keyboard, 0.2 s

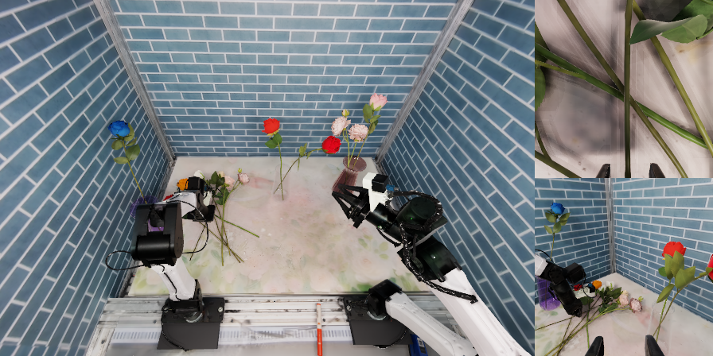R 206 478 363, -74 0 67, 67 0 74, 28. L -254 845 492, 2 97 26, 100 0 -7, 26. Camera 876, 1 76 65, 100 -1 0

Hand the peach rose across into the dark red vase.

L> f5 s1 k1
